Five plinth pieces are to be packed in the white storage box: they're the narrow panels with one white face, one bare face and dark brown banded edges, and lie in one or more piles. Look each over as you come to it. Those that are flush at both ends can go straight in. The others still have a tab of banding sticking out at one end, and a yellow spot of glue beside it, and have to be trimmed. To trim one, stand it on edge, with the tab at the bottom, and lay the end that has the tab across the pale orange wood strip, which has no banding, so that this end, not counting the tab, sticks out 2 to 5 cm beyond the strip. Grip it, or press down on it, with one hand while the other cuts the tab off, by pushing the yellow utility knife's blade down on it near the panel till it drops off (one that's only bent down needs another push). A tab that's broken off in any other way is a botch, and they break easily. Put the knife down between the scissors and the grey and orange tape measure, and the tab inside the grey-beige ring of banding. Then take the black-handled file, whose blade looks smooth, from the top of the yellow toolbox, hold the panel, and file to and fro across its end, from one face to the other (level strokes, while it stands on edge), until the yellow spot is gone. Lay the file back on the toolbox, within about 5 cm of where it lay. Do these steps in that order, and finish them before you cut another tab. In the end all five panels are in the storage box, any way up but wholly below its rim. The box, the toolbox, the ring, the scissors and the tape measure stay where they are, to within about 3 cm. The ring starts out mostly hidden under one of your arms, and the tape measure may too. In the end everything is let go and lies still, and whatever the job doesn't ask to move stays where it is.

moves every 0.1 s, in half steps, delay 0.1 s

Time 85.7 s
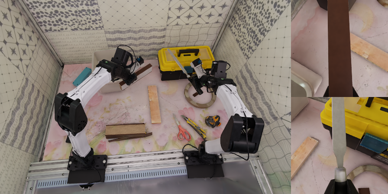C559 R567679391460565564583497555018 L486679391536582545566512426022

R511474537507498464490 L410470560508462514490
R500474546505500468490 L411478564508462514490
R491474550503500472490 L414488562507464515490
R479478557501502479490 L416492561507464515490
R471480563499504483490 L419490558507466515490
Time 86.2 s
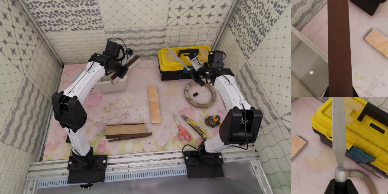C559 R566674400468568566579482558018 L472677401522582552578518440022

R459482568497506487490 L419486558508466514490
R471488548498508491490 L436484545509472511490
R473488547498510494490 L436484542509470511490
R471488551495512496490 L438484541508470514490
R459482568495510496490 L433482550508466514490
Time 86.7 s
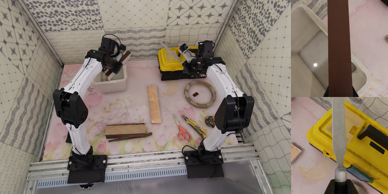C559 R558673412471571564577478559018 L462677409511582555584522451022

R467486551496510498490 L438486541508470514490
R467498546494510495490 L432488540508466514490
R467504549489510493490 L428490538508462517490
R468504550491510495490 L435486540509464515490
R469518545487508493490 L431488541511458517490
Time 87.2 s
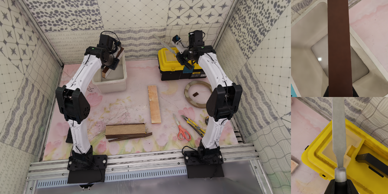C559 R549671426472572563577478560018 L454677416498582558589528464022

R478530530483508491490 L428490538512456519490
R487524523487508490490 L438488531511462517490
R491532512488508491490 L437490529512458519490
R496534505487508493490 L437488526512454519490
R498524507491508495490 L443486521512458519490
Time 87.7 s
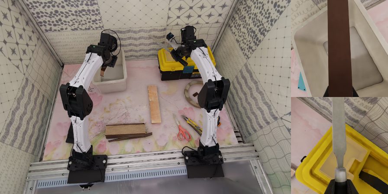C559 R545676431474578557576480561018 L447678421483579558592534482022

R500522510494506495490 L447488516512458519490
R501524504495506494490 L450490511511460517490
R501520504496506495490 L453486511511460517490
R501516504499506496490 L457486510511468517490
R501516507499506496490 L461486508509468518490
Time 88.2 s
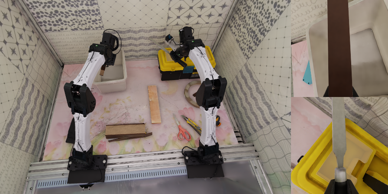C559 R545680432475580555576481562018 L442680424469577556592538499022

R501520507499506496490 L462486504509468518490
R500524510499506496490 L464486505509466518490
R500524510499506496490 L466486501509468518490
R502524509499506496490 L467486500506472518490
R501522507499506496490 L470484498505478516490
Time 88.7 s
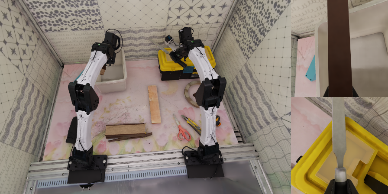C559 R545681432476580554576481562018 L440680426460574553591541511022

R501518507499506496490 L474482495505482516490
R501514507500506497490 L475482494504486515490
R501512507502506496490 L477482493504488515490
R501510507502506496490 L478482497505488514490
R501508507502506496490 L480484498505490514490
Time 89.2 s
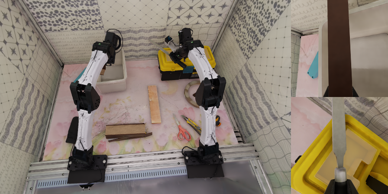C559 R546683433477581554576481562018 L438680425456573552589543515022

R499504506 L484488499506492511490
R498504504 L487492500503494508490
R498506501 L492496499502496506490
R500506500 L496498501
hold
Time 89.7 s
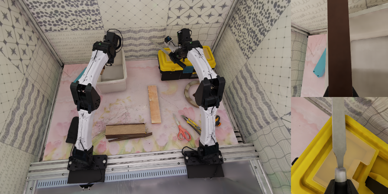C559 R546684433479581555577479560018 L436678425451570552586547519022

hold
hold
hold
R500498500500498500514
R500498500500498500514
R500498500500498500513
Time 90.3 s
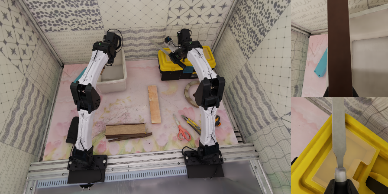C559 R546684433479581555578479560030 L436678425450570552586547519022

hold
hold
hold
R500494497 L500506500499502498490
R500490497 L498512501496502498490
R502478493 L498532501490502497490
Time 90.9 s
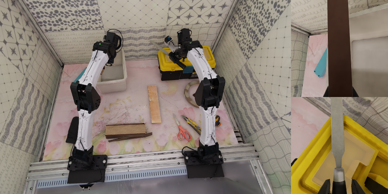C559 R545682434479580556578479559031 L436678425450570552586547519022

R504472489 L497552500488502497490
R514466476 L497576500485504497490
R525466463493500501500 L498588497486504495490
R536470439492500499500 L496588498489504496490
R547456420 L494572502498502494490
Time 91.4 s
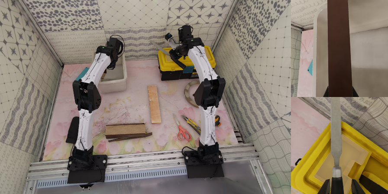C559 R546679432478581555577480560031 L437694424450575545586549513022

R547446423 L493536508505502494490
R524432423506502505500 L495526509508502494490
R501438420506502508500 L496520511509502495490
R494460431502502506500 L495512506509500495490
R470464439505504509500 L494510505506500495490
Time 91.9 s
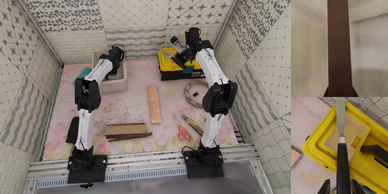C559 R552673417479582553578481560031 L437707425451575544586549512022

R447468442504506512500 L494510505506500495490
R445474442504508512500 L492512503505500496490
R445466442505512514500 L492522499
R447462442507516515500 L492528499
R468464459507516512500 L492520499
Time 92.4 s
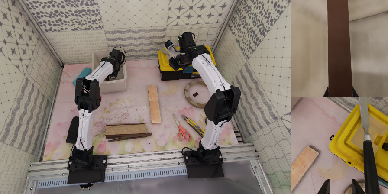C559 R539671407474581552579487560031 L437712425451574546587548514022

R470468462507516512500 L492522499
R475470464505518514500 L492524499
R484476469503516510500 L492524499
R480472468504514512500 L492528496
R482472471504514512500 L490530497
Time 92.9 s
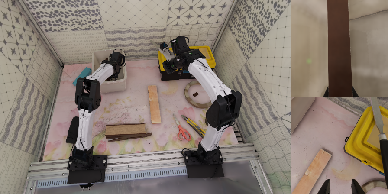C559 R531669401472579554583492556031 L437714426452574547587547515022

R489476473506514511500 L491532495
R489474476506514511500 L489534493
R493476478506514511500 L489532493
R494474479506512511500 L489528493
R496476482505510509500 L489526493
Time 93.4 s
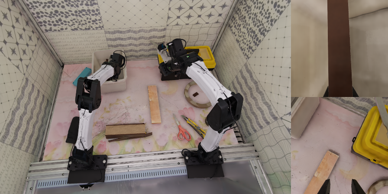C559 R527669397470578555585496552031 L437717426452574547587547515022

R498476484506512511500 L489524493
R498476484506512511500 L489526493
R498476481507512509500 L489526493
R499474486506510508500 L489526493
R501476489506508508500 L491524492494502499490
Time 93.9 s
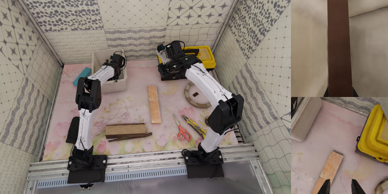C559 R525668395469577555587500549031 L437719426452574548587547515022

R505478491506508505500 L490520490
R507478492506506505500 L490518490494502499490
R508478491507506502500 L489514493
R508478491507504502500 L491510495
R508478491507504502500 L492508493
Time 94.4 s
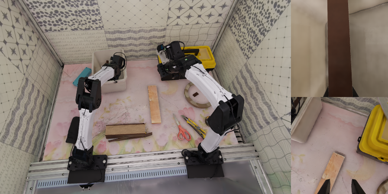C559 R525668395469577556588501547031 L437721426452574547587547514022

R507480492505504504500 L495506494
R505488496 L499504496
L499502496
R500506500 L498502494
R500506500 L498502494
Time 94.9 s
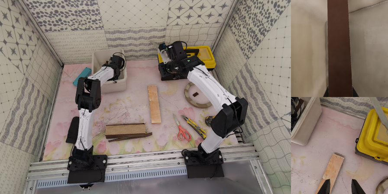C559 R526665394468574559589501546031 L436721426452574547587547513022

R500504500 L498502494
L499502496
L499502496
L499502496
L498502494
R500504500 L499502496
L499502496
L499502496
L499502496
L499502496
L499502496
L499502496
L499502496
L499502496
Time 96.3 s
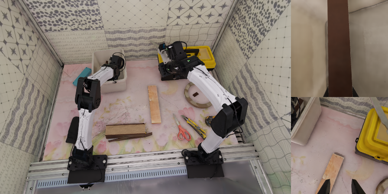C559 R526665394468574559589501546031 L436721426453574547587547514022

hold
L500502497498500501540
L500502497500500500540
L500500500500500500540
L506494511504502499516
L505488514506500501510
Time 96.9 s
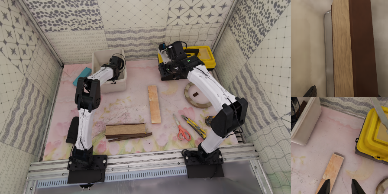C559 R526665394468574559589501546031 L435723424453576544587547512071

L504488515507500499500
L504488515507500499500
L504488515506500501500
L504488515506500501500
L504484512
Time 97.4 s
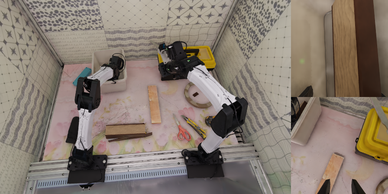C559 R526665394469574559589501546031 L436721425453576545588546513073

L505488504
L509474498
L509458495
L516430485501500502500
L523412474502500503500
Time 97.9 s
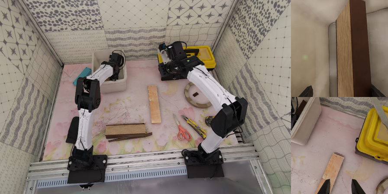C559 R526665394469574559589501546031 L437716427453575547588545514073

L531382455505500504512
L535350450511498504512
L536336442512500503507
L534342436512500503500
L527390418502508503500
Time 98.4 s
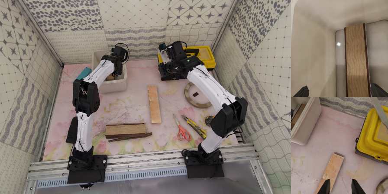C559 R526665394469574559589501546031 L445692420454571554588544516085

L521432407495514504500
L517470411490516503500
L517496411485522504500
L522512412483530501500
L529520404483536498500
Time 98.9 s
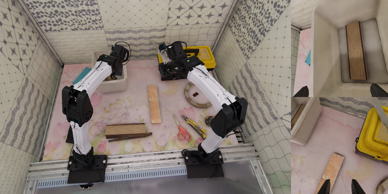C559 R526665394469575559589501546031 L449682404459572556589545507085

L527508433489528496500
L530504438492530493500
L534510436492532493500
L534524413486536495500
L531514433489530496500
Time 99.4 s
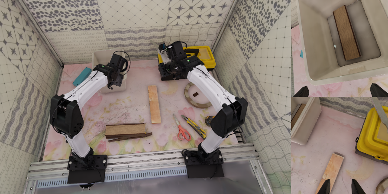C559 R526665394469575559589501546031 L452684389470576557589544489085

L531510435491530495500
L530518428488532494500
L533528409484538495500
L529520429486532495500
L529518429488532494500
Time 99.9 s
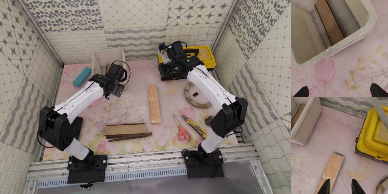C559 R526665394469575559589501546031 L457685376482580557587540472085

L528524422486532495500
L532534404483538498500
L526524426486530498500
L522526424485530497500
L522532417483532498500
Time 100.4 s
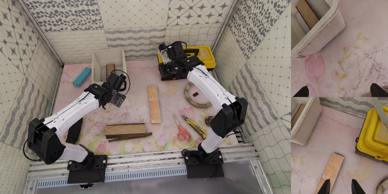C559 R526665394469575559589501546031 L461686364494582557583536457085

L524538398480538498500
L520528418483530498500
L519526420482532499500
L519534414480534500500
L522540402478538502500
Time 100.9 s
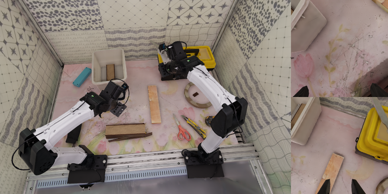C559 R526665394469575559589501546031 L466689351506585552575531441085

L522538394477544500500
L522536394476546498500
L514534413479538499500
L513534416477542500500
L513534419477546500500
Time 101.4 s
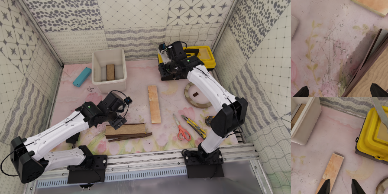C559 R526665394469575559589501546031 L470691336519588543560524424085

L510532431478540502500
L510536434477544500500
L510538441477548500500
L508536448480542500500
L510536457479542499500
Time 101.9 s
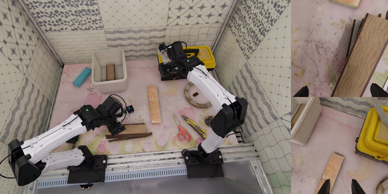C559 R526665394469575559589501546031 L472694328528591530541517410085

L509536465480542498500
L508540468479540499500
L508538471482534499500
L512532473483534498500
L512532476484536495500
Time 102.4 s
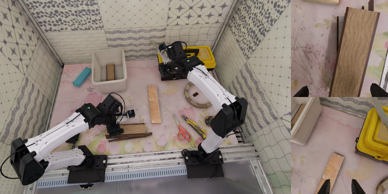C559 R526665394469575559589501546031 L473698326533593518525510404085

L510532477484538495500
L510530477485534494500
L512524476485532494500
L509518475488524494500
L507516477489516496500
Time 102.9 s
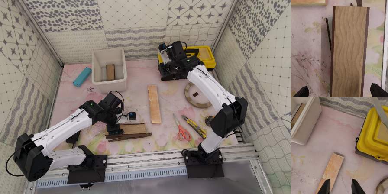C559 R526665394469575559589501546031 L474701326535593509511505401085

L506512478491512495500
L504512479492510496500
L502512480492508496500
L501512482490506497500
L500508487493504498500
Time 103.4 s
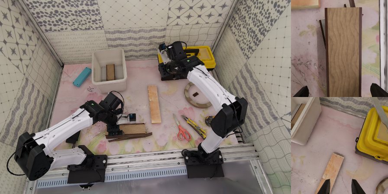C559 R526665394469575559589501546031 L475702324537593505506503400085

L499504493
L499504496
L498502497
hold
hold
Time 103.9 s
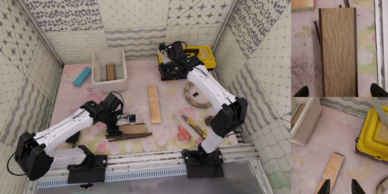C559 R526665394469575559589501546031 L475702323538592503505501400085

L500508500
L503514500
L507526499
L512530503
L513522507
L515518509
L516514511506496498500
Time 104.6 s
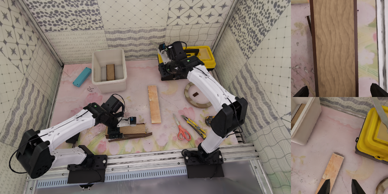C559 R526665394469575559589501546031 L475708322537593501505499400085

L516516508
L513512507
L510512510
L509512511
L507514509
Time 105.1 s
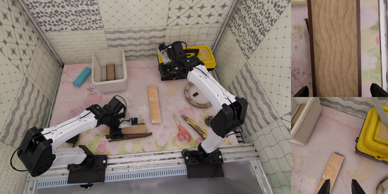C559 R526665394469575559589501546031 L477711322538593501505499400085

L507512509
L507510509
L506506508
L503502508
L503500508
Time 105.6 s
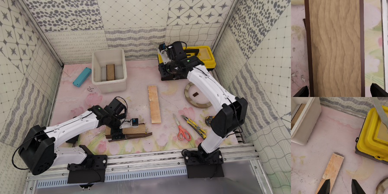C559 R526665394469575559589501546031 L478713322538592501505499400085

L503500508
L503500508
L501500507
L499500506
hold
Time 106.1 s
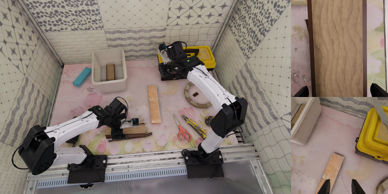C559 R526665394469575559589501546031 L478713323538593503506501400085

hold
hold
hold
hold
L502500499500502500460
L502500499499502498460
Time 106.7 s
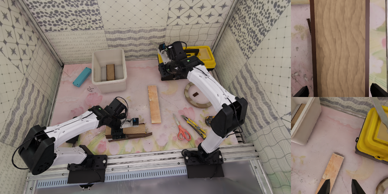C559 R526665394469575559589501546031 L478713323537593504507501400068

L502500499500502500460
L502498499500502500460
L500498500500502500460
L500498500500502500460
L502488499
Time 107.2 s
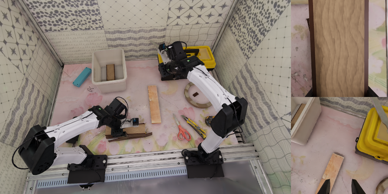C559 R526665394469575559589501546031 L478713323537593504507501400060

L502476499
L502448496499500498490
L505422494
L510402487502490496490
L512398476504480495490
L496408498505466496490
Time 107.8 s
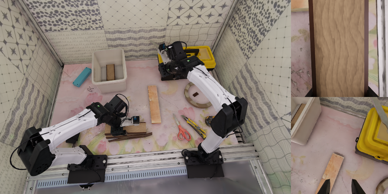C559 R526665394469575559589501546031 L480702321538593504507501400060

L479422529503456498490
L468436563503452500490
L464446581504456499490
L465452585504462499490
L475464565505474496490
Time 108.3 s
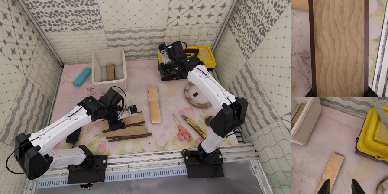C559 R526665394469575559589501546031 L475692331535593513531502405060

L478462566506478498490
L476460570508478497490
L474454587509474495490
L479458570509480495490
L479462570509480495490
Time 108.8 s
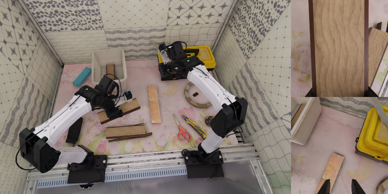C559 R526665394469575559589501546031 L470688344532593520547502412060

L477466574509480495490
L470466589510474497490
L477470574510480497490
L478470576512480496490
L476472582512478496490
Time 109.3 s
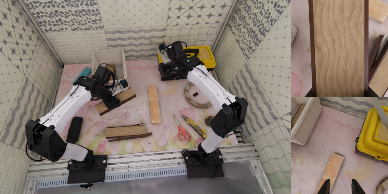C559 R526665394469575559589501546031 L465686356529593523557503418060

L471470599514472495490
L478472586514476495490
L476472587515476496490
L474470591515474496490
L469468603515470496490
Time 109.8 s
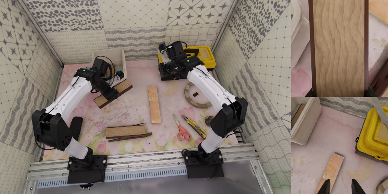C559 R526665394469575559589501546031 L460686370526593527568503427060

L472472588515474496490
L471472586516474498490
L470472589516472498490
L466470605516468498490
L469472587516472498490
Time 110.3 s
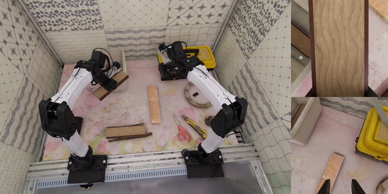C559 R526665394469575559589501546031 L455686385521592533578504438060

L466472587516472498490
L466468587516470498490
L462466604516466498490
L466470577513472497490
L464472571510470500490
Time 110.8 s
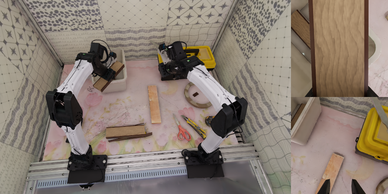C559 R526665394469575559589501546031 L450686401516590540587506451060

L463468572509466498490
L466462580512466499490
L460464582512460499490
L457468572509458498490
L463470557507464499490
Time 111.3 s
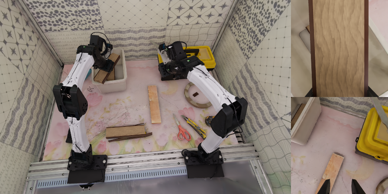C559 R526665394469575559589501546031 L446683415509589544594507467060

L464476548508462501490
L465480540508460501490
L468480537510462500490
L470484536510462500490
L472488529510462500490
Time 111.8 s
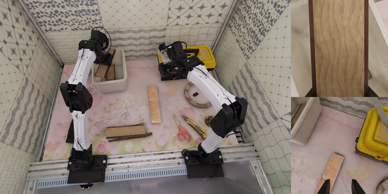C559 R526665394469575559589501546031 L443683422501589547599506485060

L474488528513464500490
L476486521511470501490
L477484523514470502490
L478486527514470502490
L481486530517468502490
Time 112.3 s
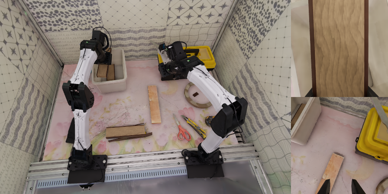C559 R526665394469575559589501546031 L440685424493588546600506502060

L485482532517470502490
L488476530517474502490
L488470527517480502490
L488472517512486503490
L486474511511488504490
